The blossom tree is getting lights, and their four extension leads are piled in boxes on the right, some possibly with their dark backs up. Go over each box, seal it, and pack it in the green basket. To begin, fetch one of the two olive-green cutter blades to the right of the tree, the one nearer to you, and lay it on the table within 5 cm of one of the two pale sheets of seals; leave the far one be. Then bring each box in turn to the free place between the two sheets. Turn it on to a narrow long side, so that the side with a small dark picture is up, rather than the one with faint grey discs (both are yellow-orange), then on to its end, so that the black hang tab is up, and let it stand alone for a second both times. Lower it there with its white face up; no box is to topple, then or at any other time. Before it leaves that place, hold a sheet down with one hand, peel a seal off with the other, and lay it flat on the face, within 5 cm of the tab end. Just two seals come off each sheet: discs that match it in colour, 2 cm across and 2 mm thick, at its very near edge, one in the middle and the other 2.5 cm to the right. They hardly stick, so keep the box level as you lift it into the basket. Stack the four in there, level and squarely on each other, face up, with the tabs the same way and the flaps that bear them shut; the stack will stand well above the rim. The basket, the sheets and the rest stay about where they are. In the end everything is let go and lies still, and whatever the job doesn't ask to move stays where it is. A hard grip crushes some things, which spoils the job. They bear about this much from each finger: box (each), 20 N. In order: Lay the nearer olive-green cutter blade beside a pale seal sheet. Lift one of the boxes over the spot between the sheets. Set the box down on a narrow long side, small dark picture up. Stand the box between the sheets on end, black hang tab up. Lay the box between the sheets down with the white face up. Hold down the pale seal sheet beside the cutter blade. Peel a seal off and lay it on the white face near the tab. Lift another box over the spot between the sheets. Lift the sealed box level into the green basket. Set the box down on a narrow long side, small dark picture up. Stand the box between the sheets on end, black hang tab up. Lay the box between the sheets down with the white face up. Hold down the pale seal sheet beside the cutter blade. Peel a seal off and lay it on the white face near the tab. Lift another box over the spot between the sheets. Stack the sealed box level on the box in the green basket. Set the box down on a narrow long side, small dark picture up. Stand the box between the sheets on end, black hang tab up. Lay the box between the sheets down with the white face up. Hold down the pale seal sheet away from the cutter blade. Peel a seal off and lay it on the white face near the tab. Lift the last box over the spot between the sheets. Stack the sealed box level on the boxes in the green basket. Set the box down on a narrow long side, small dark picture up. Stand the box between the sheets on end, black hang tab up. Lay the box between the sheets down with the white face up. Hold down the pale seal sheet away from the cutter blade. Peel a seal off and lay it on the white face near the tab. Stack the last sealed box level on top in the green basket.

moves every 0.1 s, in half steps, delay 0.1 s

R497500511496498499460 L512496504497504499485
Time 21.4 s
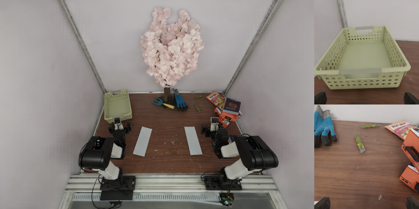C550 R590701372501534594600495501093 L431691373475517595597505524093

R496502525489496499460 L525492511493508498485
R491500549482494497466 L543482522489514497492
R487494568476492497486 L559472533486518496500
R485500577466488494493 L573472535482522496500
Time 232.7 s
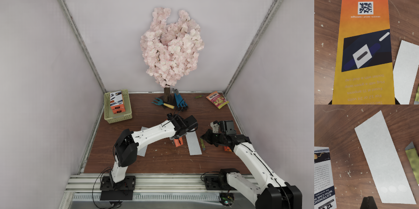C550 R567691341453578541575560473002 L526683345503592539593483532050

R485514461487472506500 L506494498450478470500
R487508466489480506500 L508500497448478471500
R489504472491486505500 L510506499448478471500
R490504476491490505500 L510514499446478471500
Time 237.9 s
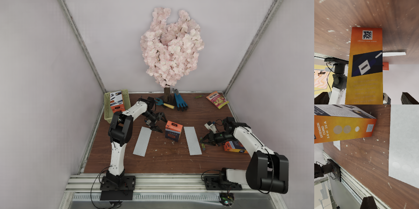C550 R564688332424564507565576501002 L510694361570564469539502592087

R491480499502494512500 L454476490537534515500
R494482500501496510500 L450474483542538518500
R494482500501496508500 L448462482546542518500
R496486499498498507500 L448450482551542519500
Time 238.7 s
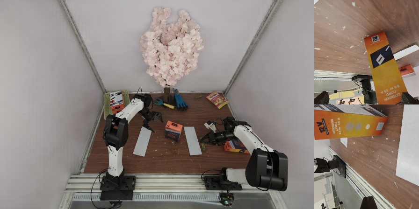C550 R563685332420560505560580503002 L499687358554580474567479572087

L445468474547544522500
L446466478547544522500
L447464480550544523500
L450466483550544523500
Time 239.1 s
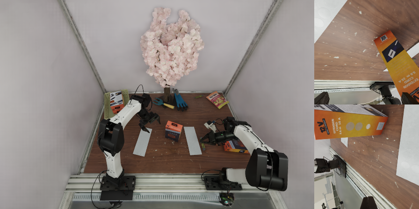C550 R563685332420559504560580503002 L493684354543588481580472553087

L449466485550544523500
L466466492551542521500
L483464499551542521500
L516462505551542521473
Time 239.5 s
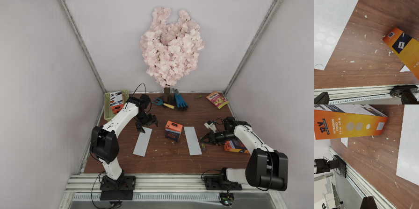C550 R563685332420559505560580503002 L488680350533594491591471531087

L539460510551540521473
L556458515552538518485
L563448523554534516500
L568442532558532515500
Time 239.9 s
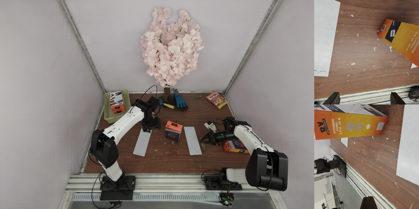C550 R563685332420559505560580503002 L496678346525597500597475506061

L570442534556530515500
L573450535554530516500
L568456534550528517500
L545464534542520513500
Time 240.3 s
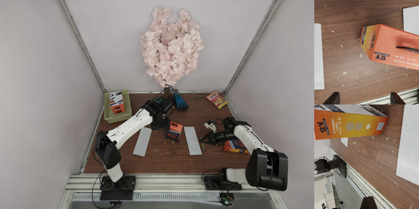C550 R563685332420559505560580503002 L509672346522597515597481483061

L537462534539516510500
L532462534539514508500
L537460534539514508500
L537462530534514508500
